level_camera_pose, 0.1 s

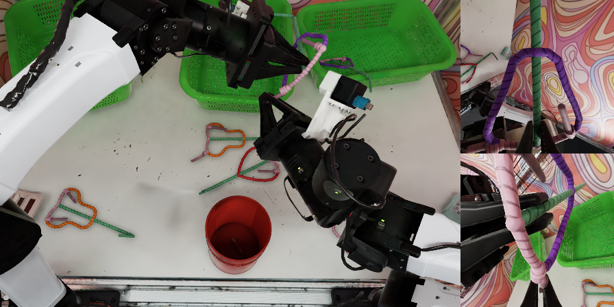R 70 399 291, -40 4 91, 68 68 27, 5. L 105 342 316, 93 35 -5, 35 -89 28, 6. Camera 690, 3 89 45, 100 -3 0
R517600323460504591568568527005 L526585329593535495535411528006

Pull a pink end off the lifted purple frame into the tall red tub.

R515607321455511589572564528002 L527585329594534494535410528004
